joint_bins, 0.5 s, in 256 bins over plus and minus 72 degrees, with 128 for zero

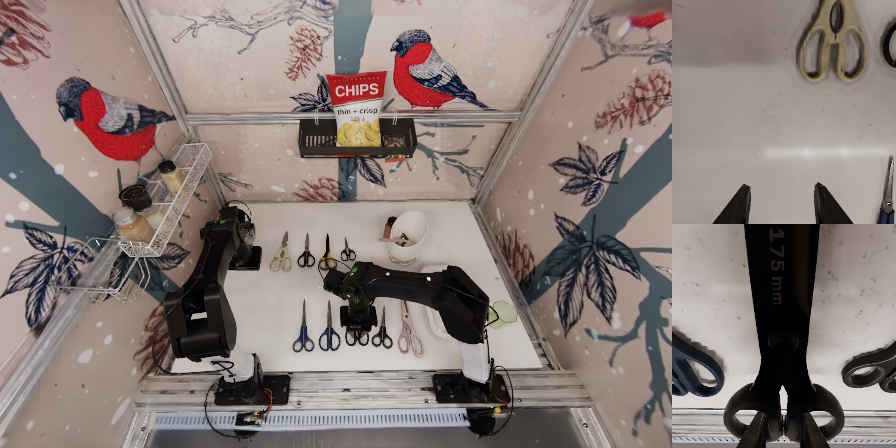R joints 61 114 84 -68 -14 58, 136 8 51, -28 1 -96, 0 -100 -1, 18. L joints 8 90 75 -63 3 9, 319 342 138, 20 0 -98, -1 -100 0, 38. Camera -148 70 883, 65 0 -76, -1 -100 0

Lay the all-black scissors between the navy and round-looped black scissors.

128 130 125 133 128 128 0 128 128 128 128 128 128 112
